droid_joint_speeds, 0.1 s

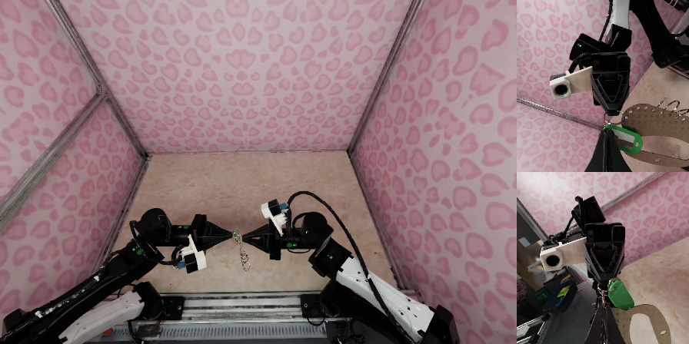R joints 42 45 32 14 -47 31, 122 -30 306, 1 100 1, 87 -1 -50, 2. L joints -41 48 35 12 49 64, 129 24 314, 0 -100 -1, -46 1 -89, 1. Camera -118 -65 885, 64 0 -77, -1 -100 -1

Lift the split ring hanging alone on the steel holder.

[0.00, 0.00, 0.01, 0.00, 0.01, 0.00, 1.00, 0.01, 0.00, -0.02, 0.01, 0.00, 0.00, 1.00]
